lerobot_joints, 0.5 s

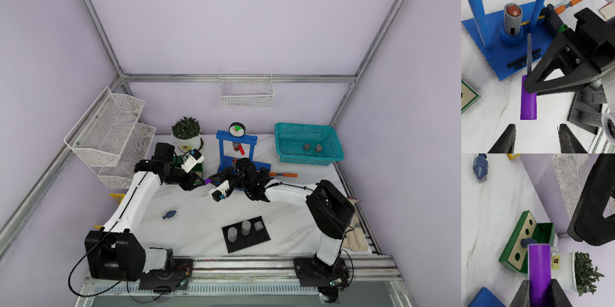R joints 47 107 65 19 -24 -81, 314 129 161, 28 89 -36, 41 23 88, 21. L joints -3 77 67 -57 39 30, 286 178 203, 26 -65 -72, -73 -62 29, 40. Camera -117 57 869, 63 -1 -77, -1 -100 0
{"right_j1.pos": 46.7, "right_j2.pos": 106.6, "right_j3.pos": 65.3, "right_j4.pos": 18.8, "right_j5.pos": -24.3, "right_j6.pos": -81.3, "right_grip.pos": 22, "left_j1.pos": -3.5, "left_j2.pos": 76.9, "left_j3.pos": 67.4, "left_j4.pos": -56.7, "left_j5.pos": 38.6, "left_j6.pos": 30.4, "left_grip.pos": 43}

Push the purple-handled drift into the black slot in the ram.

{"right_j1.pos": 46.7, "right_j2.pos": 106.6, "right_j3.pos": 65.3, "right_j4.pos": 18.8, "right_j5.pos": -24.3, "right_j6.pos": -81.1, "right_grip.pos": 0, "left_j1.pos": -9.5, "left_j2.pos": 75.5, "left_j3.pos": 59.9, "left_j4.pos": -43.9, "left_j5.pos": 30.3, "left_j6.pos": 27.5, "left_grip.pos": 44}
